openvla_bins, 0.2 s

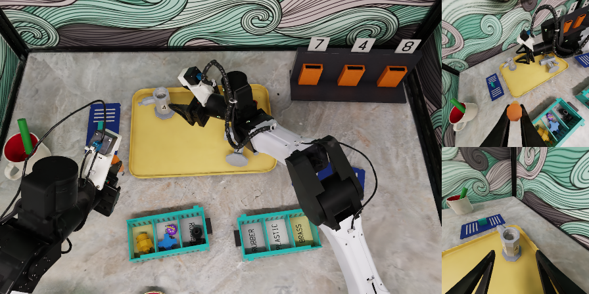R -103 -128 953, -87 -27 41, 44 -81 39, 66. L -200 32 698, 25 -46 85, 89 45 -2, 18. Camera 901, 0 -43 -90

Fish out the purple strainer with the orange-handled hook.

128 128 128 128 128 128 179 106 118 130 130 124 129 0
